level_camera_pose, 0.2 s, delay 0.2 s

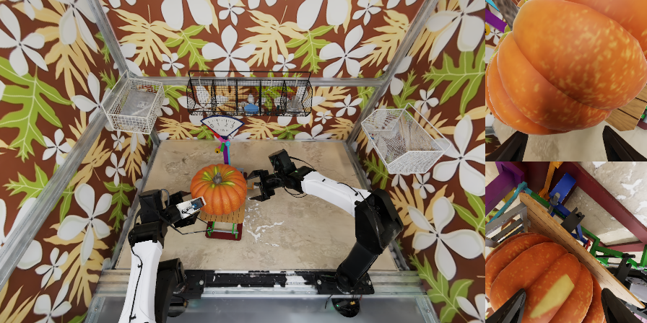R 30 712 431, -77 63 10, 28 47 -84, 75. L -189 698 355, 45 58 68, 40 54 -73, 75. Camera 881, 0 78 63, 100 0 0
R507678358423563510528547416075 L453674339545558568540554427075

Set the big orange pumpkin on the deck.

R506676353422562509528548417075 L454678334548560564539551423075
